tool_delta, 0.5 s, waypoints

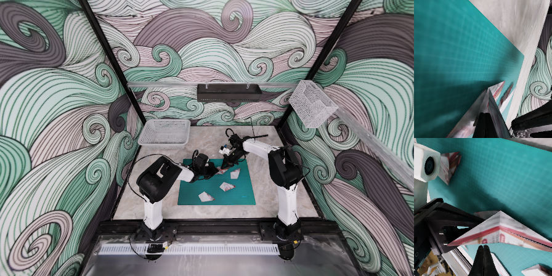R 99 743 384, -58 77 -25, 74 63 23, 0. L 70 776 378, 74 60 30, 56 -80 21, 0. Camera 800, 0 76 65, 100 0 0

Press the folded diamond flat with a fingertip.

R507537515500503497500 L499492500504500498500
